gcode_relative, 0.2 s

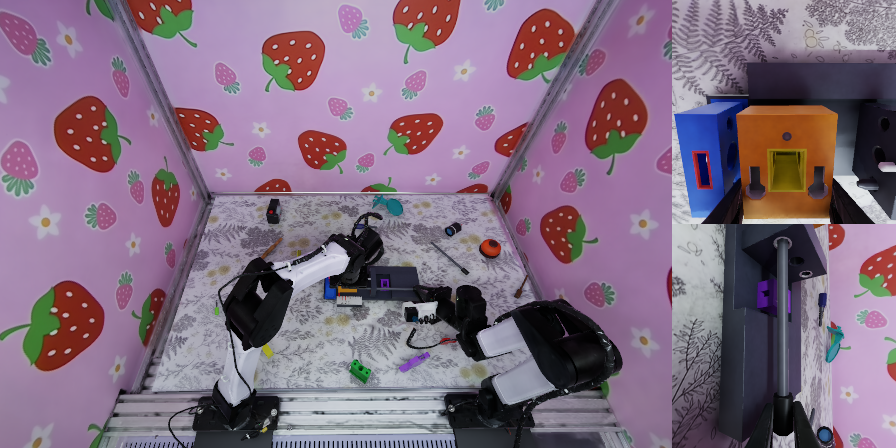R 304 -185 51, 77 48 -43, 49 -1 87, 14. L 324 28 70, 24 -1 -97, -3 -100 1, 56. Camera -123 66 883, 64 0 -77, -1 -100 0

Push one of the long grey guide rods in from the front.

T1 G91 G1 X0.4 Y5.2 Z-0.1 A0.0 B0.0 C0.0 S0.0
T2 G91 G1 X0.0 Y0.0 Z0.0 A0.0 B0.0 C0.0 S15.2
